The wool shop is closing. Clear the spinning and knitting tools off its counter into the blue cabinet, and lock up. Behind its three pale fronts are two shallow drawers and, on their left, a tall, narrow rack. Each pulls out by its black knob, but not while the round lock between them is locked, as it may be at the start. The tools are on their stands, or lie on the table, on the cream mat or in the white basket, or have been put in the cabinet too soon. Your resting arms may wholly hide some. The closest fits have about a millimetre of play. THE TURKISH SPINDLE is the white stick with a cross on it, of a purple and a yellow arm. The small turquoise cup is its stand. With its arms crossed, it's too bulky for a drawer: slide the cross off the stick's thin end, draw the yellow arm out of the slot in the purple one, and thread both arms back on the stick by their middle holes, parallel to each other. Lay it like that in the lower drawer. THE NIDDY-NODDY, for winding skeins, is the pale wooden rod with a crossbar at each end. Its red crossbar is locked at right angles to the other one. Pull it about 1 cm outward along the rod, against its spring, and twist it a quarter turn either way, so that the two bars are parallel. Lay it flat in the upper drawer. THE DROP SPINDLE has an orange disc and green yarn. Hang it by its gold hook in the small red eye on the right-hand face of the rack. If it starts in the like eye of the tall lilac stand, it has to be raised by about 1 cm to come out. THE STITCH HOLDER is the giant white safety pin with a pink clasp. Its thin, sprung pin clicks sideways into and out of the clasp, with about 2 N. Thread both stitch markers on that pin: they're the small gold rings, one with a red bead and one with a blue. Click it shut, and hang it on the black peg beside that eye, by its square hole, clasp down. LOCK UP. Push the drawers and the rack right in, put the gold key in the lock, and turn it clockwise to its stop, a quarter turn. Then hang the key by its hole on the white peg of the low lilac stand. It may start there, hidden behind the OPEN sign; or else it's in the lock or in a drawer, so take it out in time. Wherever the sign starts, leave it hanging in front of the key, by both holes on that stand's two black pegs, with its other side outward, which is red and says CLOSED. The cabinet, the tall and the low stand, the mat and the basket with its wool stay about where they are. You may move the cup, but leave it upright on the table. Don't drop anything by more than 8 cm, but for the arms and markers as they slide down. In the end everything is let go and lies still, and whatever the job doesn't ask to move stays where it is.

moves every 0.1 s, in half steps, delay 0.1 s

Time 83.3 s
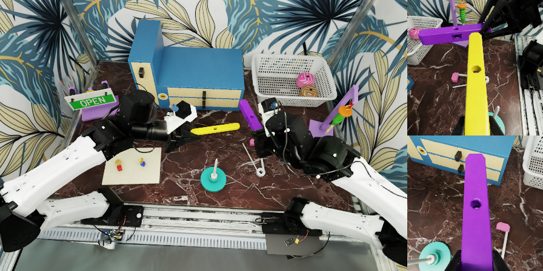C559 R548647340476565572594497534024 L504642340591538513515499401017

R452516466502464505490 L451592437478556521490
R442518453503454508490 L449590436476556520490
R438520447503450508490 L448578434475556517490
R435520445503446508490 L449560436481558513490
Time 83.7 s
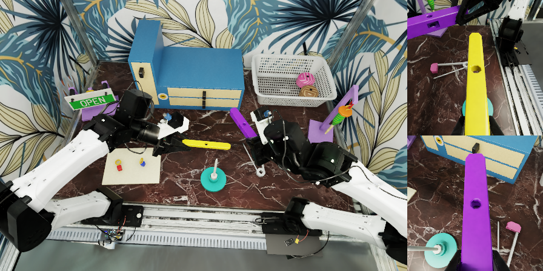C559 R543651334464565566586497550024 L499652335589544490490497400017

R433520444503444508490 L453544438485558509490
R435518445503446508490 L457538444491558505490
R437514448503450508490 L462534448493552501490
R449506458503460508490 L468524453491542500490
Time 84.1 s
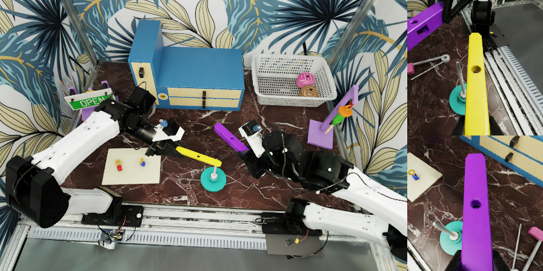C559 R536656326449566555572498570024 L496657332583547470465503406017

R456506465506466507490 L473516457488532501490
R463506470506472507490 L475510463486524502490
R466506474504474506490 L479510469482518505490
R471500481503480508490 L481510470479512508490
